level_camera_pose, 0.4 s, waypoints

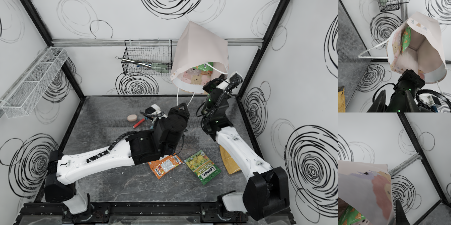R 224 440 555, 41 -20 89, 82 51 -26, 3. L 51 468 403, 32 15 93, 13 -99 11, 27. Camera 879, 0 77 64, 100 0 0
R556610389541480589582551474003 L513617351532515593513401511027

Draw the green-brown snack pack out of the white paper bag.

R556610389541480589582551474001 L516618362528515595517402511027
